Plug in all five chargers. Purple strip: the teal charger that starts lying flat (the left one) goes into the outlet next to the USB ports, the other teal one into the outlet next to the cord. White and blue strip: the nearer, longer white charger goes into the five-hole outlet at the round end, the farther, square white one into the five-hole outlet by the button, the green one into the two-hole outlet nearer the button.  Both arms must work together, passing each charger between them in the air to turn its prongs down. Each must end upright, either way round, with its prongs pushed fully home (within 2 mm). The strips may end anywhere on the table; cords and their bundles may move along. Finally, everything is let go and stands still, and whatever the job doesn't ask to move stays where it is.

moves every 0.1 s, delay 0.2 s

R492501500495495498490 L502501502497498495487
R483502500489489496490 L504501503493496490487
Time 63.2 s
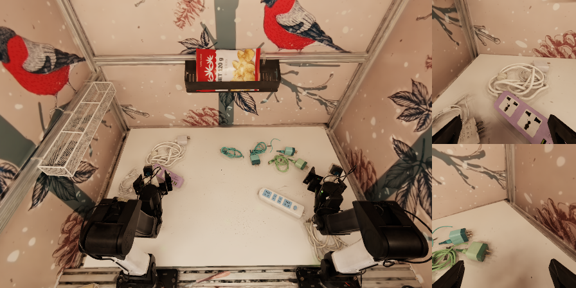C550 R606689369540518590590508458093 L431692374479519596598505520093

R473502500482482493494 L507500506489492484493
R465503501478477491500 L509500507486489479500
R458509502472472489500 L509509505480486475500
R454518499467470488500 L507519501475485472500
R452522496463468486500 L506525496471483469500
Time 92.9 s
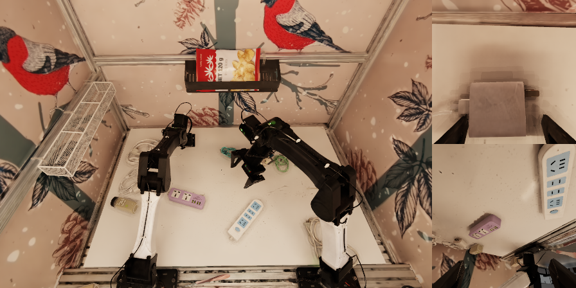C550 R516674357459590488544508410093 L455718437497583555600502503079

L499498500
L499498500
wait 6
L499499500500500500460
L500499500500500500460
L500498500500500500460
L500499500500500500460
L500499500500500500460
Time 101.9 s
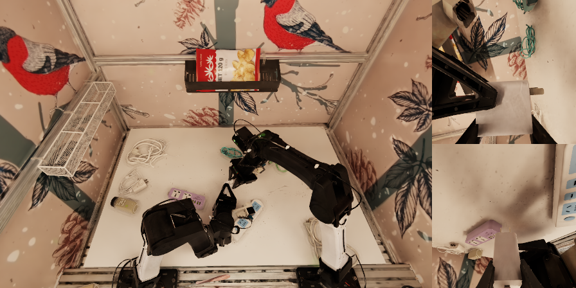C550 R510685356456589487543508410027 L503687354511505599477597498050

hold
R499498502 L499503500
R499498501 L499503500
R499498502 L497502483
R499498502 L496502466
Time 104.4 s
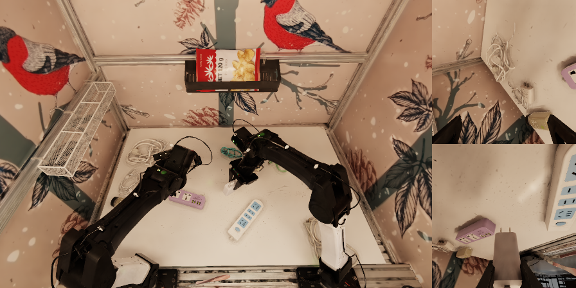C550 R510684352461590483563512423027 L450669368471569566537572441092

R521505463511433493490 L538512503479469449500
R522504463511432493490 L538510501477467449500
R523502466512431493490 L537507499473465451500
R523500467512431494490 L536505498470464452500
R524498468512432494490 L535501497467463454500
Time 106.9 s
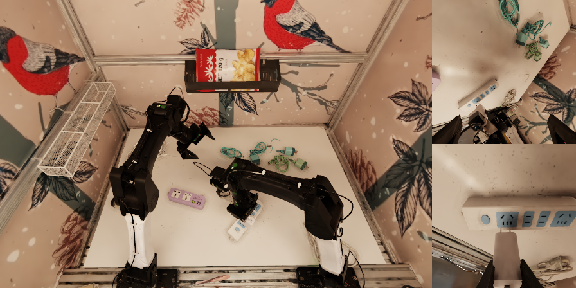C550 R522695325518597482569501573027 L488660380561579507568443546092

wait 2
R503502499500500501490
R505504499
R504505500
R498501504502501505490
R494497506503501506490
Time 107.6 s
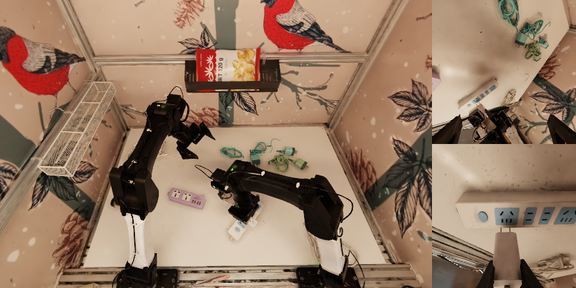C550 R525698323522595479568500573027 L488660380562579507568443546092

R494495506503500506490
R494494505503500506490
R494494505503500506490
R495493505503501505490
R495493505503501505490
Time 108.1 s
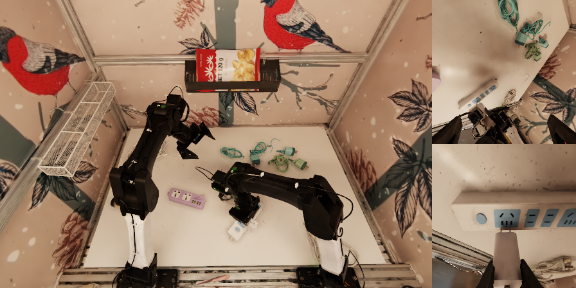C550 R524699323521596479568501573027 L488660380562579507568442545092

R496494504502501504490
R498495503502500503490
R499497502
R500499500
hold
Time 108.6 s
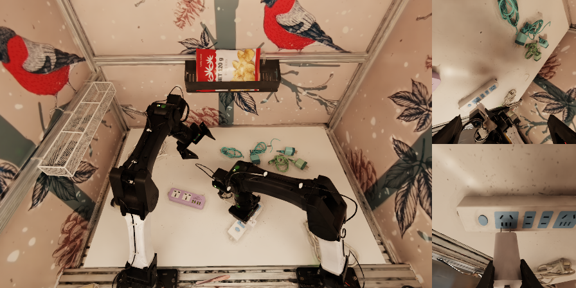C550 R523697324517597482568501573027 L488660380562579507568442545092

hold
R501503500
R501505501
R501504501
R501503501
R500502501
R500502500
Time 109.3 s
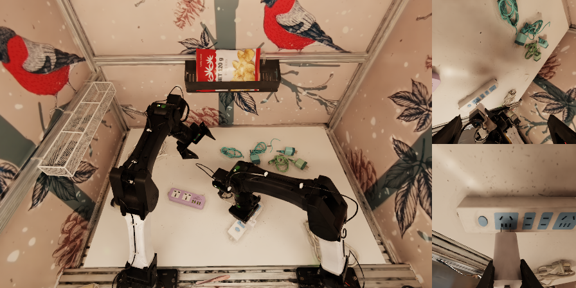C550 R523698324516597483568502573027 L488660380562578507568442545092

R501502500
R501502500
R501502500
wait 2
R500503500
R500504500
R500505500
R500506500
R500507500
R500507500
R500506500
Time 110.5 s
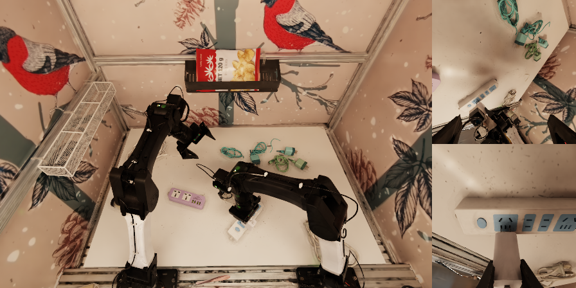C550 R523699324516597483568502573027 L488660380562578507568442545092

R499504500
R499503500
R500503500
R500503500
R500503500
R500503500
R500502500
R500502500
R500502500
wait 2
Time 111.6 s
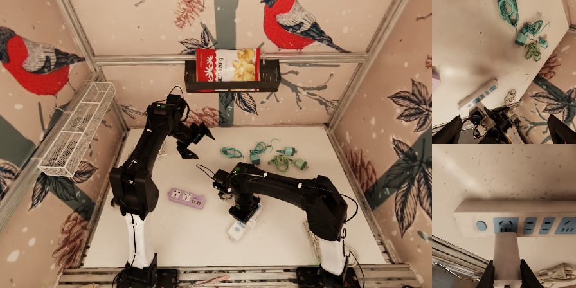C550 R523700324516597483568502573027 L488660380561579507568442545092

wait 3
R500501500500501500490
R500503501
R500504501
R500506501
R500507500
R500508500
R500508500
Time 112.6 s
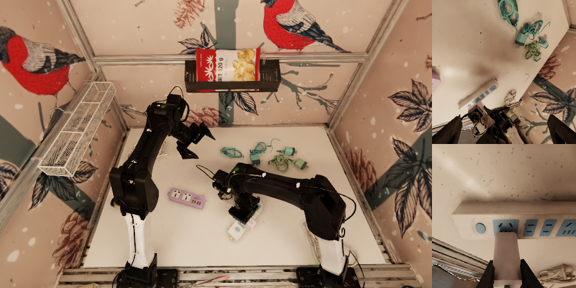C550 R523701325517597482568502573028 L488660380561579507568442545092

R500510500
R500511500
R500513500
R500514500
R500515500
R500516500
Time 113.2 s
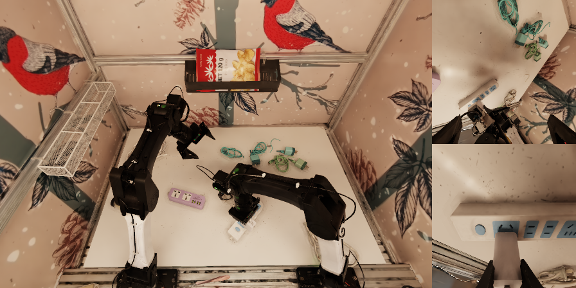C550 R523702324516597482568502573028 L488660380561579507568442545092

R499514501
R499516501
R499517501
R499517501
R499517501
R500500500
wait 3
R500501500500500500520
R500501500500500500520
R500501500500500500518
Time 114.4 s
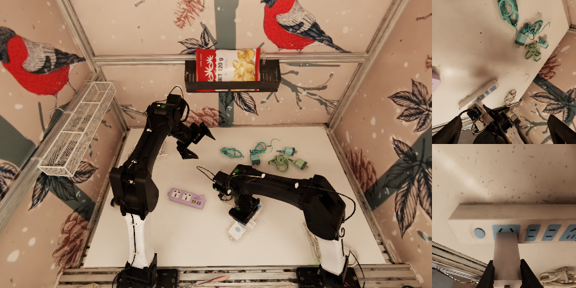C550 R523703324517597482568502573028 L488660380561579507568442545092

hold
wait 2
R500484500501500502500
R500467500503500504500
R509447509505500507523
R518430518508500511523
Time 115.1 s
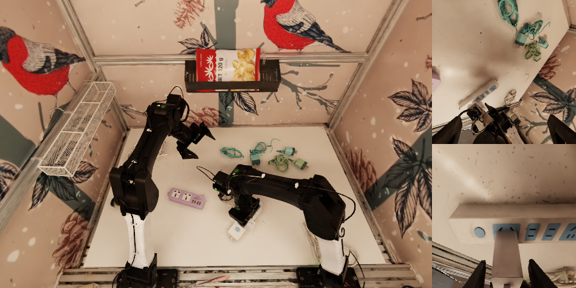C550 R523702324517597482568502573046 L488660380561579507568442545092

R539445535509499512513
R556470546509498510500
R567497552507496506500
R566512555507494505500
R559513559509491507500
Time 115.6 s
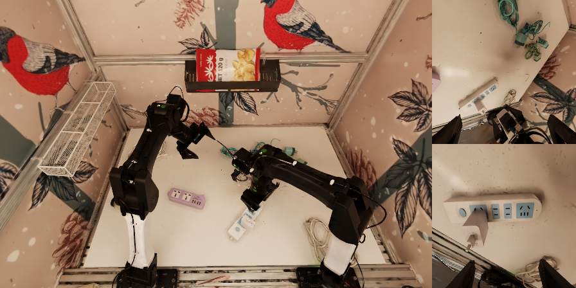C550 R536687336504599489572504569070 L488660380561579507568442545092

R556509562511490508500
R555508563512490509500
R556511563511490508500
R555514564510489508500
R553513567510489508500
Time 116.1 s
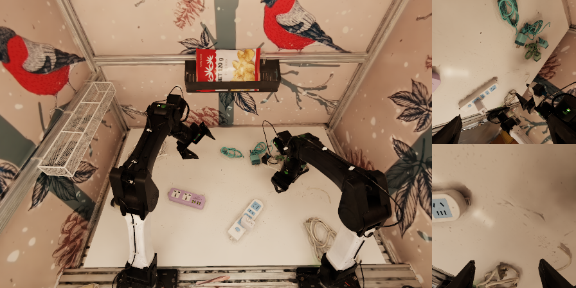C550 R568695359498600496573504568070 L488660380561579507568442545092

R551509569512490509500
R550508567512490509500
R545506560511491508500
R540506553509491507500
R529503542507492506500
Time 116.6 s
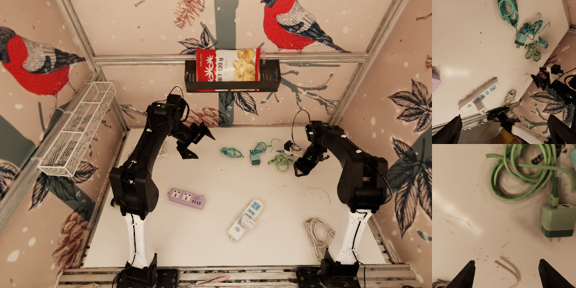C550 R592702381491600504571504570070 L488660380561579507568442545092

R521501533506493506500
R508499518503494505500
R499496508502495505500
R494495502501496504500
R492495501501497503500
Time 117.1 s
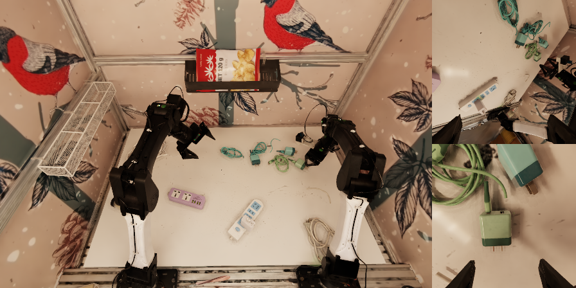C550 R606706395487599511568501573070 L488660380561579507568442545092

R494495502501497503500
R494495503501498503500
R495495503501498502500
R496497502
R498500500
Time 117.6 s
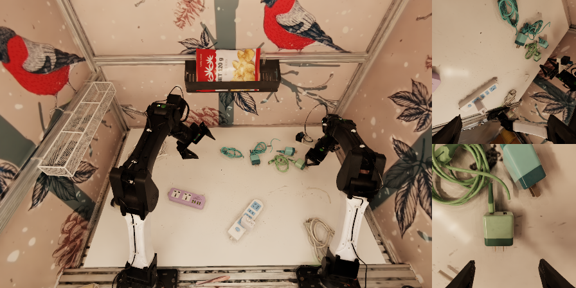C550 R605704396485598511567502575070 L488660380561579507568442545092

hold
hold
hold
hold
hold
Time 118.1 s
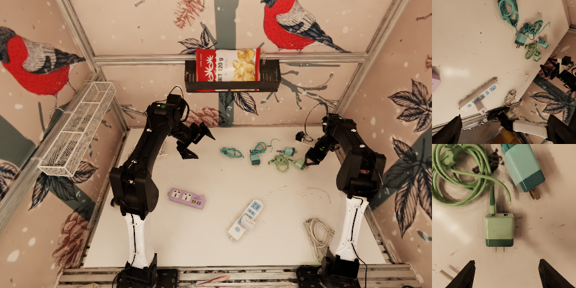C550 R605704395484598511566503575070 L488660380561579507568442545092

R498505499501500501500
R496511497502501501500
R494518496503501502500
R493520496504501502500
R494514505507501501500
R494510511509501500500
R495506514509501499500
R494506512507501499500
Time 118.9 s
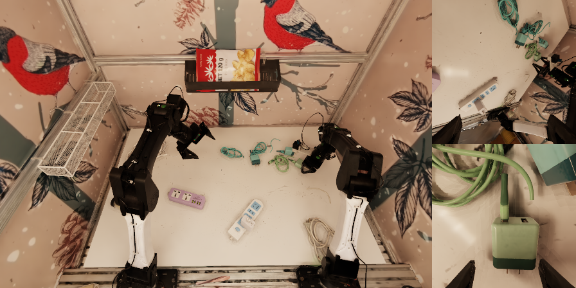C550 R603716392481598507566507575070 L488660380561579507568442545092

R494501510505501500500
R495500506503501500500
R496500502
R496500501
R496500501
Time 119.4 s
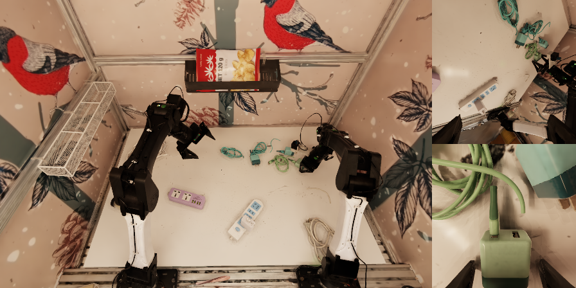C550 R603718395482598513566503575070 L488660380561579507568442545092

R496500501
R497500500
R498500499
hold
hold
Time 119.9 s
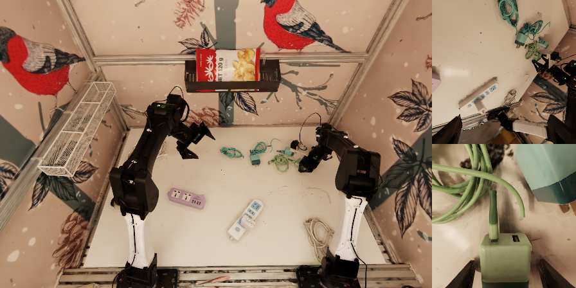C550 R602718395482597513566502575070 L488660380561579507568442545092

hold
hold
hold
R499499499500500500460
R499499499500500500460
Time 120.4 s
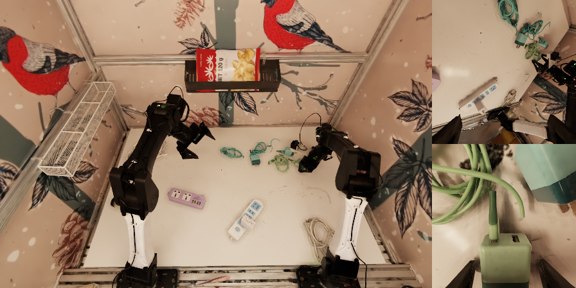C550 R602718395482597514567502575070 L488660380561579507568442545092

R499499498500500500460
R500499498499500500461
R500499498499500500461
R500499498499500500461
R500485498
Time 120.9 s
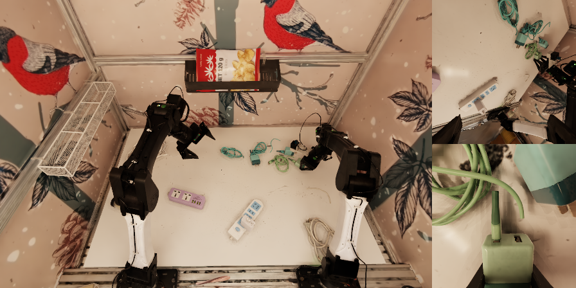C550 R602718395482597515567501575040 L488660380561579507568442545092

R501472498
R498456492503500499490
R495441490509501499490
R488446482516501498490
R482459476521502497490
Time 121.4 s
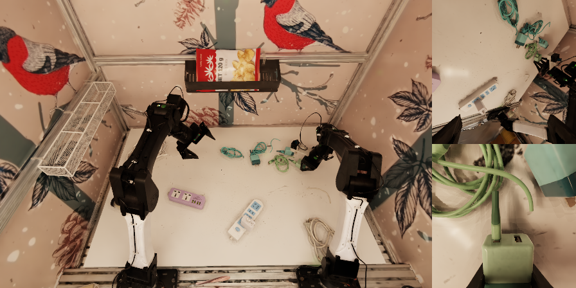C550 R601714392481597511567504574041 L488660380561579507568442545092

R478477473524503497490
R478485479528504497490
R478484484533505496490
R479478488538506495490
R477473487541506495490
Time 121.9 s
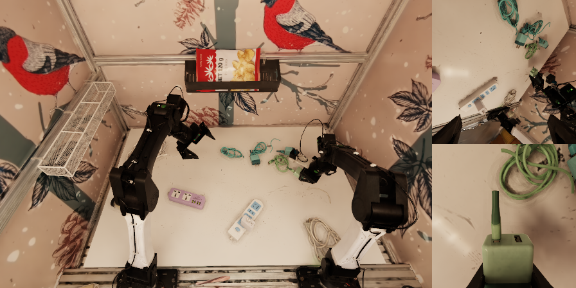C550 R588706369482594528567490574041 L488660380561579507568442545092

R475470486543507495490
R473468483545509496490
R472466480546510497490
R469459487545512500490 L515500488500505500500
R467451494544514504490 L529501477500509500500
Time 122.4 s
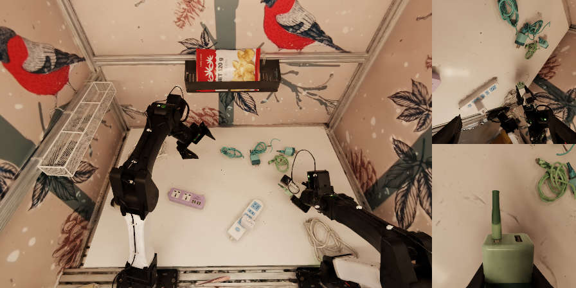C550 R575705351487580558564462567041 L488660380561579507568442545092

R460439508543516510490 L547500462500515500500
R456432515541517516490 L560495452501520499500
R457428519539518519490 L563487449504521498500
R457427519538517522490 L559484450505520498500
R463428519535516523490 L550484455505517497500
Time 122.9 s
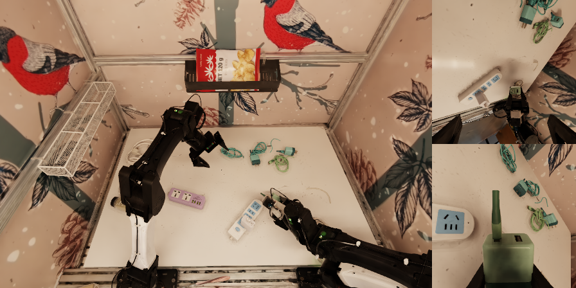C550 R551697342483549586560436548041 L505665367560579492577445534092

R465424519533514526490 L544485460504515498500
R474429517528513525490 L535486469504512498500
R479437513524511522490 L530486475504510498500
R489449510518510518490 L518490485502506498500
R496459509513509515490 L509495492
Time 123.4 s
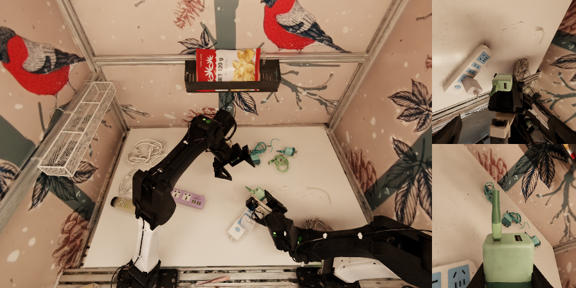C550 R536685345484521596569433527041 L522662351559579482581443515092

R501467508510508513490 L503499497
R502472507508507511490 L502499497
R501475506507506510490 L501498498
R501478506506505509490 L501497498
R500480505505504508490 L501497499
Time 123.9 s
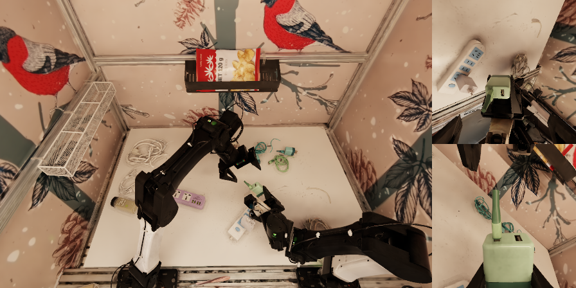C550 R535680346486514598574435520041 L524661349559578481581442513092

R500486504503503506490 L501498499
R501492502502502504490
R501496501
hold
hold
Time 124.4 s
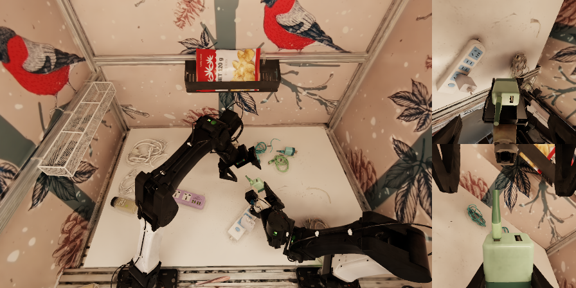C550 R535675347490508599579440513041 L524660349559578481581442513092

hold
hold
hold
hold
hold
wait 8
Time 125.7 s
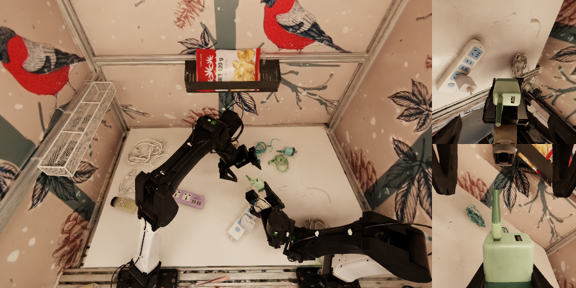C550 R535675347490508599579440513041 L525660349559578481581442513092

hold
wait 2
L506506496500501498485
L513512492499503496485
L519517490499503495491
L523511493502502494500
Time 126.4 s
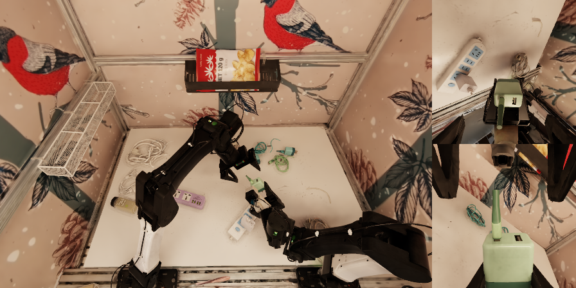C550 R535675347490508599579440513041 L525663348558578479581443513082

L523506497504501493500
L521503500505500494500
L514496503505499495500
L508491504505499495500
L504490505505499496500
